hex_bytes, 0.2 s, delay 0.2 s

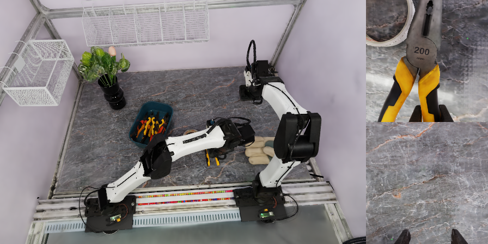R 284 757 622, -3 86 52, 100 -1 7, 40. L 125 827 377, -10 95 28, 96 2 29, 14. Camera 898, -1 85 53, 100 1 0

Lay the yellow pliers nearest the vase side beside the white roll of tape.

8047FF7FD8008008008B67E18008858077F47F6FFF
